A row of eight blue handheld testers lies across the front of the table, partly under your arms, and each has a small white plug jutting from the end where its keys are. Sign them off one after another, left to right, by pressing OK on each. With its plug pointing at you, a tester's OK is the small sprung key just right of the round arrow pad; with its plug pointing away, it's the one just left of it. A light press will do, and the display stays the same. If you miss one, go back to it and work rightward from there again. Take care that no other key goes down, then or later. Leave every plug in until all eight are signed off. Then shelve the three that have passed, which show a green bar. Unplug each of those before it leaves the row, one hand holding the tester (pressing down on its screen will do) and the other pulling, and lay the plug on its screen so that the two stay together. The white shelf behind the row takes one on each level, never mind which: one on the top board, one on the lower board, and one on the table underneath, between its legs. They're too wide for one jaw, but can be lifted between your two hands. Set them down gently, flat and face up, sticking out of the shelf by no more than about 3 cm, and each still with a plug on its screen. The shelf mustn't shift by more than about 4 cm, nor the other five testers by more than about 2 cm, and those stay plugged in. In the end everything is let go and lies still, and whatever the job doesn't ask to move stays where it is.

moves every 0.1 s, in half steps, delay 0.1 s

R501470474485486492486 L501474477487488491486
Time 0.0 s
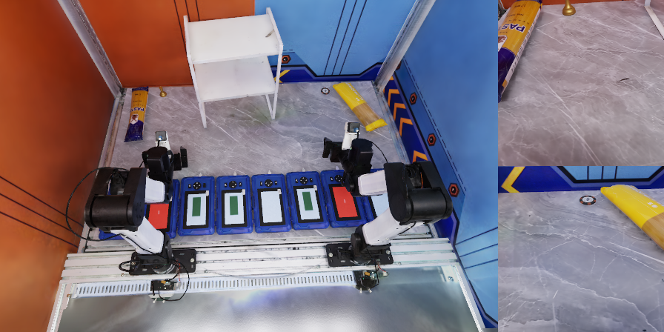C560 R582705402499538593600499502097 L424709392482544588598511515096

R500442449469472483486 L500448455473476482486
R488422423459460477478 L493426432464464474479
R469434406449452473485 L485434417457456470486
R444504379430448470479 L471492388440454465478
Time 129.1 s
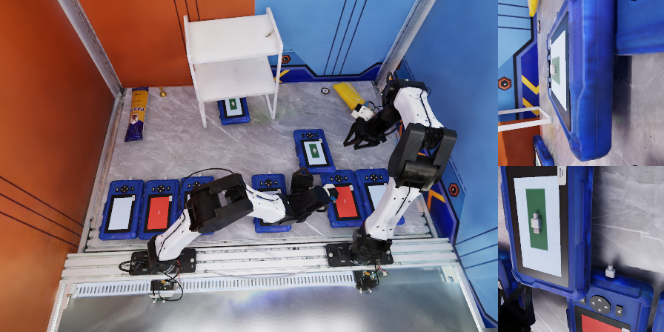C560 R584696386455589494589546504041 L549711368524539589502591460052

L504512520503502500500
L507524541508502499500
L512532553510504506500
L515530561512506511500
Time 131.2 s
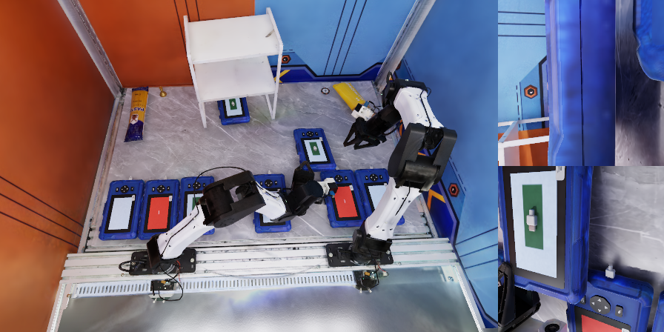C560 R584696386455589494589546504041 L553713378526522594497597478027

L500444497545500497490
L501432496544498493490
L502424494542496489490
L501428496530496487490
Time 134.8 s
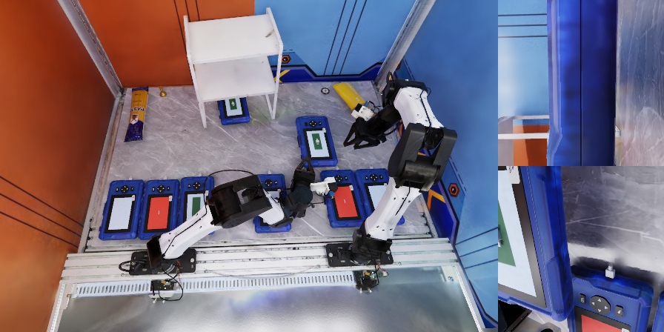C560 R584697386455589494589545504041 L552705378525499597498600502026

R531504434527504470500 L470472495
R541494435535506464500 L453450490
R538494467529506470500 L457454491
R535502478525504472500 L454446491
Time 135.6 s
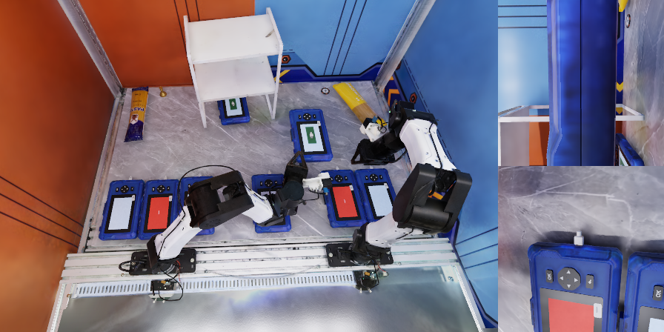C560 R590697369475596515597524509041 L542688374525498597500600502026

R540504458528506469500 L450472499498496506490
R544510438530506463500 L443474495496496510490
R547502438533506460500 L440468495496496507490
R539500468525504469500 L440458495498496506490
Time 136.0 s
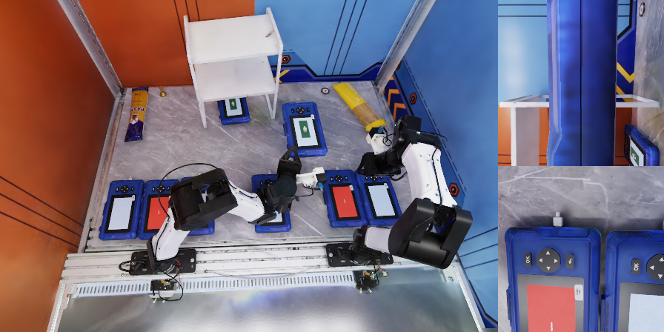C560 R594697360489595529599509509041 L535679374523498597501600502026

R531502490514504481500 L437456492498496506490
R522506506505502488500 L436456491498496509490
R516510506502502491500 L451478494496498510490
R511510502501502493500 L453480496495498512490
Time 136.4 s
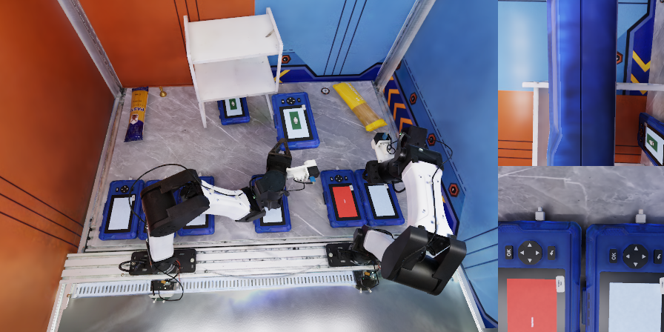C560 R597697359495594535600502510041 L525666372521496598504600504026

R510510501501504493500 L450484496495498514490
R507508501 L443480492494498516490
R504502501 L453486496494498513490
R504498501 L456480496495498512490
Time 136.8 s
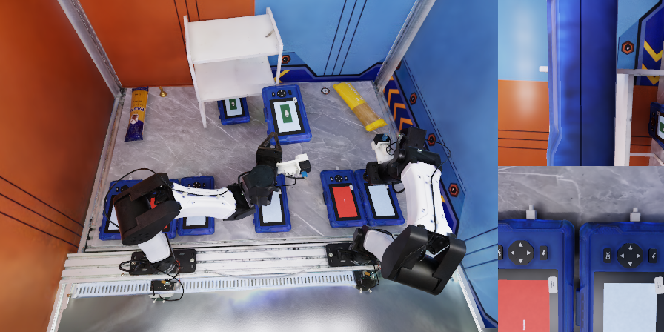C560 R598698359497594534600500509041 L519659371520496598504600503026

L454482494495498514490
L449480495494500516490
L459492495494500516490
L457488497494500516490
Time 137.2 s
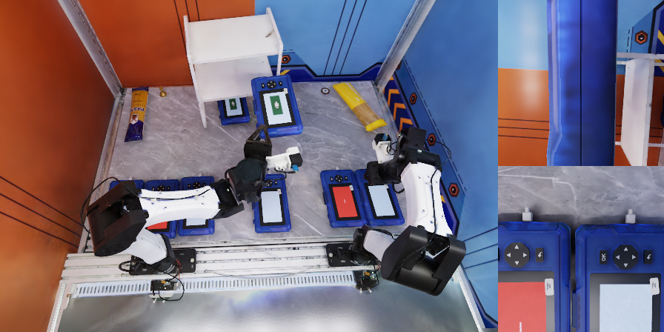C560 R599698359499594535600498508041 L510649370519495598505600504026

L460490497493500517490
L456482496491500519490
L467488498494500516490
L467476498494500513490
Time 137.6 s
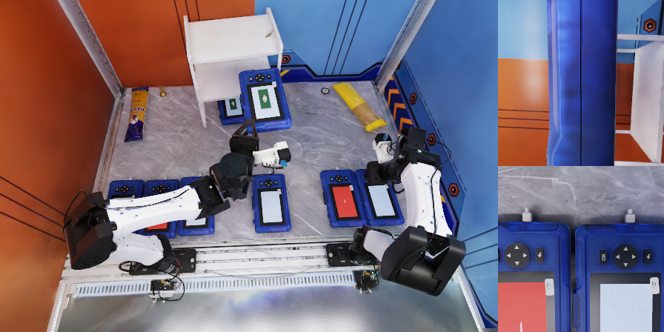C560 R599698359499594535600499508041 L502641368518496598503600503026

L467466501495500512490
L462454498496500510490
L456446498498498509490
L457448500499498507490
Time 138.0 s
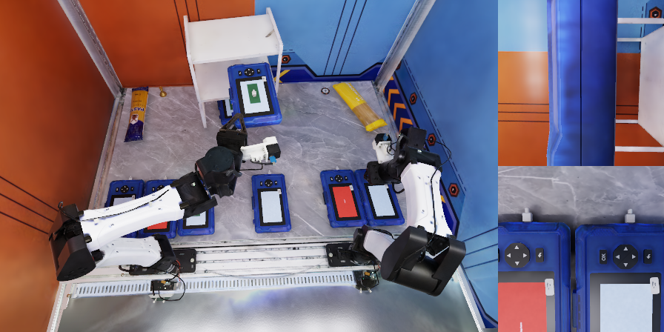C560 R599698359499594535600499507041 L493632367517497599502600502026

L473470519496500510490
L488494535495502512490
L501512565494502513490
L509520583494504513490
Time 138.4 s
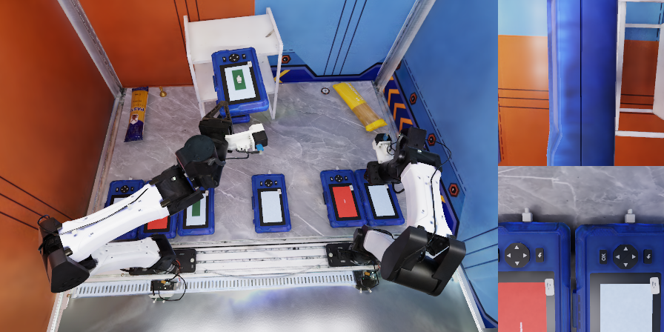C560 R599698359499594535600499507041 L486625370514496599503600503026

L518520580495506512490
L519516581496508507490
L516508584499510504490
L514498593501510501490
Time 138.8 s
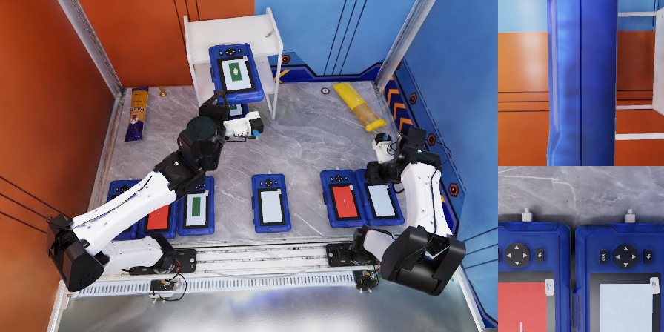C560 R599698359499594535600499507041 L485629382514501599497600499026

L513494570503508500490
L513490570505508497490
L512482577507508495490
L510478594510508495490
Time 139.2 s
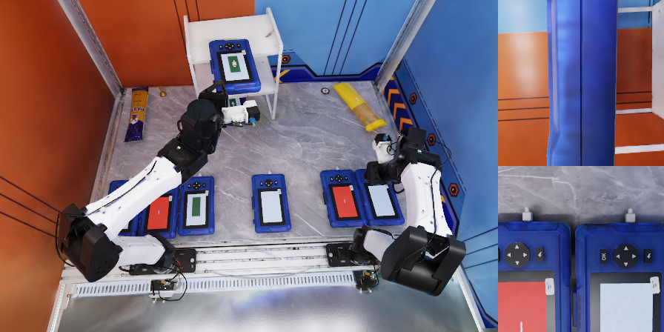C560 R599698359499594535600499507041 L484631393515505599495600496026

L507478573510504495490
L504482573511504494490
L503478578511504494490
L503474596512504492490
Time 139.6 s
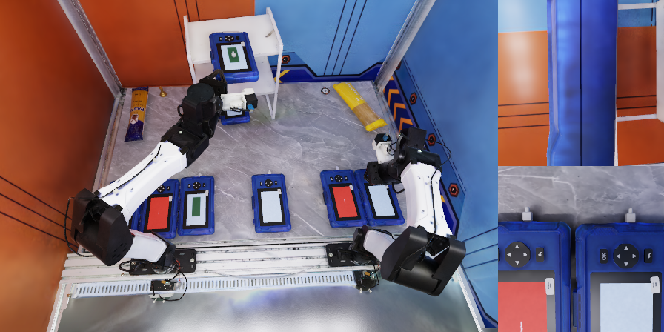C560 R598698359498594535600499508041 L483632404516506599495600495026

L503476575512504492490
L500486575511502494490
L501490571511504494490
L505490576514504493490
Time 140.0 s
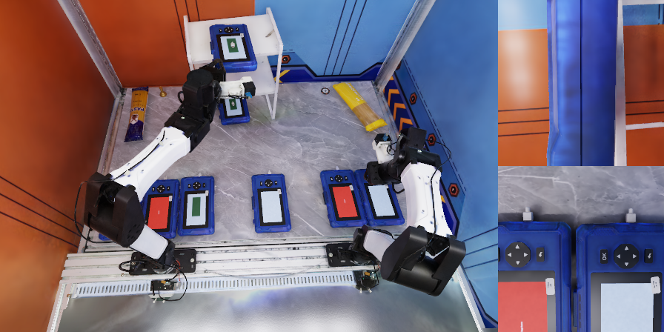C560 R598698359498594535600499508041 L481632415516506599496600494026

L502490564512502495490
L503498551512502495490
L504496541514502493490
L504502538512502495490
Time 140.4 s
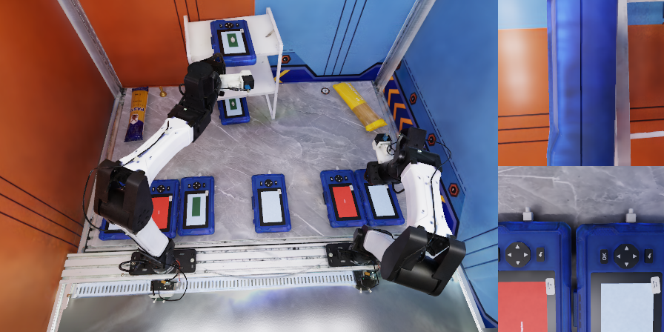C560 R598698359498594535600499508041 L481635422516506599496600495026

L504504538512502495490
L501506535510500495490
L502504531508500497490
L503508527508500497490
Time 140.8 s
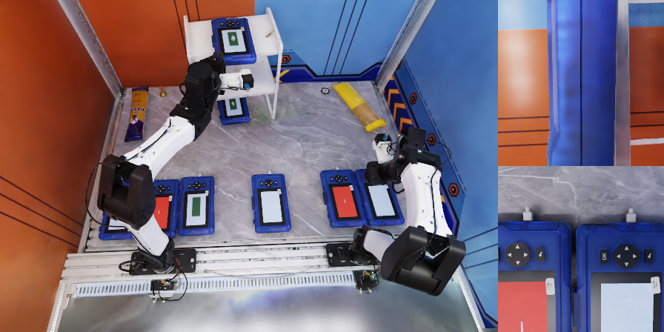C560 R598698359498594535600499508041 L480636425517503599497600497026

L503514524507500498490
L503518524507500498490
L501518523505500497490
L501518520505498497490
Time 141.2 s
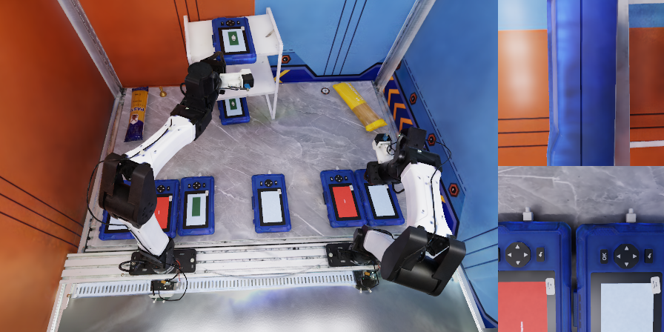C560 R598698359498594535600499508041 L481636425517503598497600498026

L500518518
L500518518
L500518518
L500518518
L500516516
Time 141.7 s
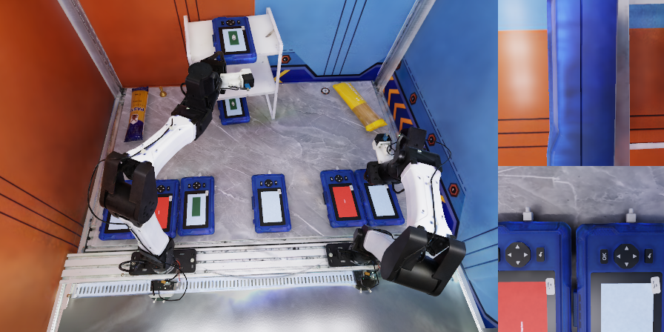C560 R598698359498594535600499508041 L481637427517501598498600499026

L498512509
L499508504
L499506501
L499504501
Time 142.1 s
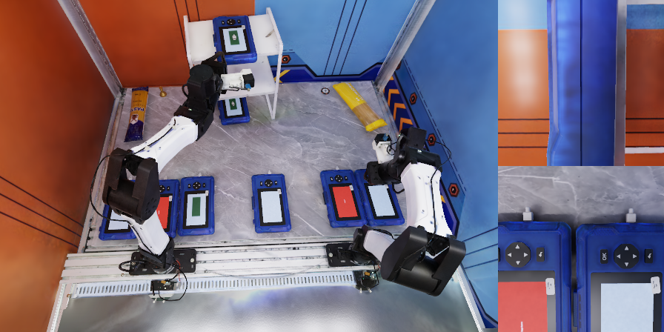C560 R598698359498594535600499508041 L481638427517500599499600501026

L499504501
L499504501
L499504501
hold
hold
L500504500
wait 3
L500508500
L500512500
L500512500499500501540
L500510500499500501540
L500512500497500503535
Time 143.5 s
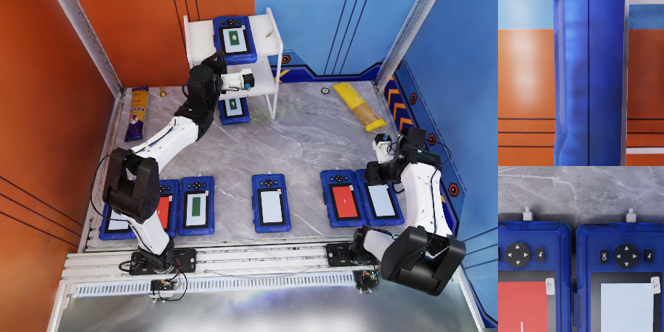C560 R598698359498594535600499508041 L481636427517496598500600504048

L501536501486500507500
L503546503482500508500
L503546503482500508500
L503544503483502507500
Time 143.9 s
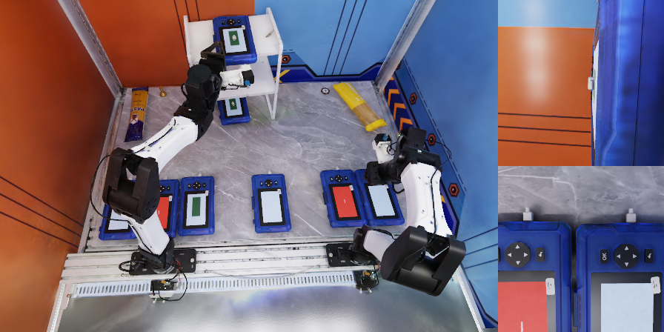C560 R598698359498594535600499508041 L481633427517492598502600508067

L501542501483502507500
L499534480486502507500
L495522458488500505500
L489512428492500503500
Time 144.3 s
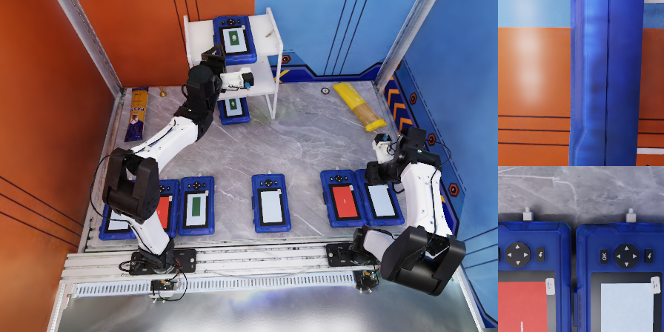C560 R598698359498594535600499508041 L480639426517499599499600501067

L486492410
L489488418
L496496435
L530508473499502501478
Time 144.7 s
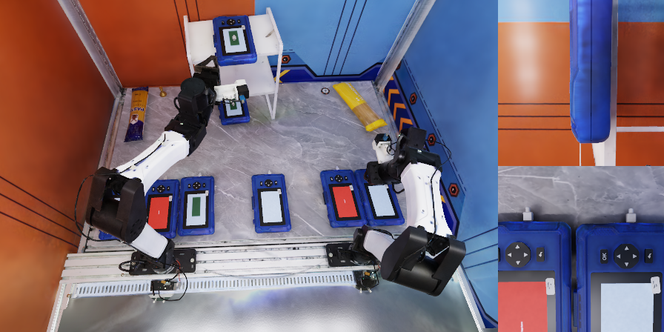C560 R598698359498594535600499508041 L477636413516498599500600502067

L555518498497500503478
L570516508497500503487
L552510514
L538500515501498501464
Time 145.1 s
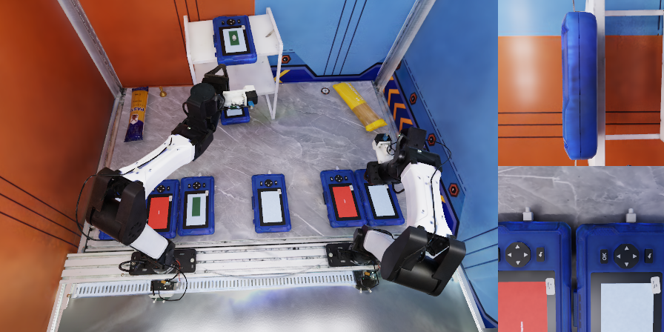C560 R598698359498594535600499508041 L486640413518501598498600499045

L531492514503498500465
L535492515503498500482
L538496512
L529498510
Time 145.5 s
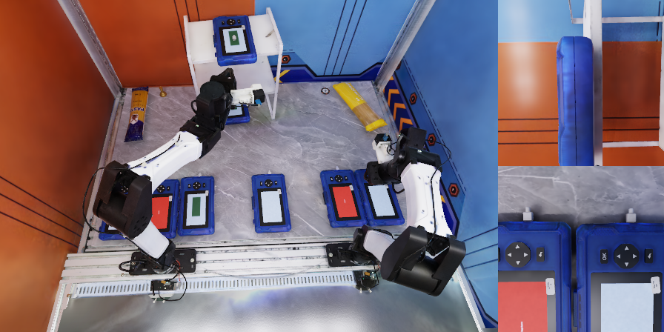C560 R598698359498594535600499508041 L489640414516501599499600500010

L523498510503500500490
L522496511503500500490
L525496514
L529494512
